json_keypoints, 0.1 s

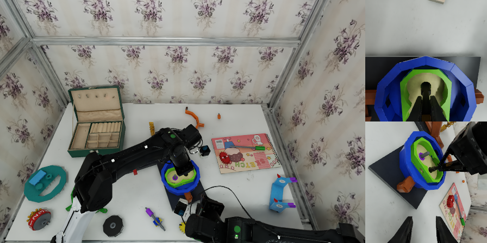R 158 -141 116, 79 20 -59, 61 -36 70, 30. L 298 -89 86, 9 -24 -97, -93 -36 0, 9. Camera -113 -62 867, 65 -1 -76, 0 -100 2
{"right": {"points": [63.3, -164.9, 186.0, 142.2, -132.3, 97.9, 173.1, -150.5, 133.3]}, "left": {"points": [287.5, -60.2, 201.8, 284.4, -94.4, 85.9, 311.9, -83.9, 85.8]}}

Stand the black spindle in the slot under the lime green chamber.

{"right": {"points": [63.2, -164.9, 185.9, 142.1, -132.1, 97.9, 173.2, -150.5, 133.5]}, "left": {"points": [287.6, -60.4, 202.8, 279.0, -96.8, 86.9, 317.6, -82.0, 86.8]}}
